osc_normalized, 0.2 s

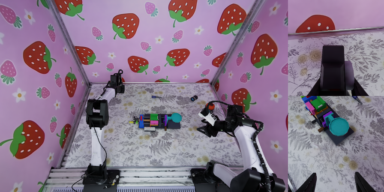R 231 -272 182, 42 52 -74, 77 -63 -1, 63. L 623 256 84, 71 -7 -70, -10 -99 -1, 44. Camera -123 66 883, 64 0 -77, -1 -100 0

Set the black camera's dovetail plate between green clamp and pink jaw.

[0.000, 0.000, 0.000, 0.000, 0.000, 0.000, -0.37, -0.078, -0.142, 0.064, -0.014, 0.016, 0.016, 1.00]
